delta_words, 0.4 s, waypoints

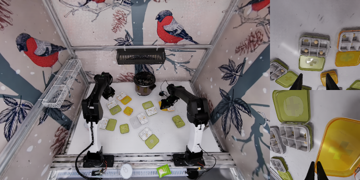R 222 835 498, -44 89 -10, 84 45 32, 3. L -225 766 562, 1 100 4, 75 -3 66, 36. Camera 887, -1 76 65, 100 1 0

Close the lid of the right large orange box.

R right 8 up 41 away 3 tipaway 1 ccw 2 tipleft 27 close 3 L right 0 tipaway 0 close 1
